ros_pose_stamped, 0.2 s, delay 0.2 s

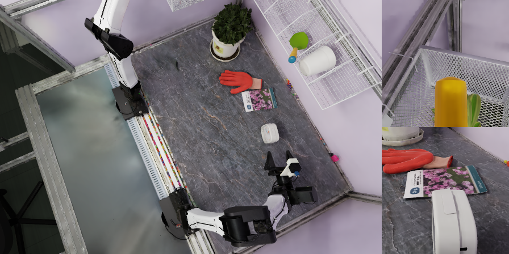R 482 -249 118, 38 91 -17, 92 -39 -4, 76. L 421 493 463, 84 30 -45, 30 -95 -7, 16. Camera 117 -124 941, 9 17 -98, 90 -43 0
right_pose: {position: {x: 0.4821, y: -0.2493, z: 0.1176}, orientation: {x: -0.643, y: -0.412, z: -0.530, w: 0.368}}
right_gripper: {position: 0.0762}
left_pose: {position: {x: 0.4214, y: 0.4934, z: 0.4626}, orientation: {x: -0.846, y: -0.109, z: -0.511, w: 0.109}}
left_gripper: {position: 0.0160}

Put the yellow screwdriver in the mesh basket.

right_pose: {position: {x: 0.4823, y: -0.2493, z: 0.1178}, orientation: {x: -0.643, y: -0.412, z: -0.530, w: 0.368}}
right_gripper: {position: 0.0765}
left_pose: {position: {x: 0.4467, y: 0.5281, z: 0.4217}, orientation: {x: -0.875, y: -0.048, z: -0.474, w: 0.081}}
left_gripper: {position: 0.0089}
